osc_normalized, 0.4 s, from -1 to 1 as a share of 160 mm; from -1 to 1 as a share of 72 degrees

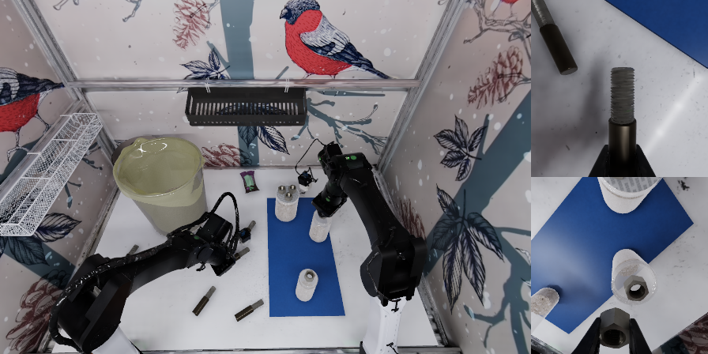R 400 -216 194, 14 6 -99, 71 -70 5, 26. L 300 81 58, 24 -31 -92, -82 -57 -2, 21. Camera -83 -33 894, 67 0 -75, 0 -100 0

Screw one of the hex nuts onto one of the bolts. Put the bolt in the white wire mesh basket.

[-0.351, 0.455, 0.104, 0.041, -0.272, 0.359, 1.00, 0.015, 0.173, 0.507, -0.027, -0.180, -0.321, 1.00]
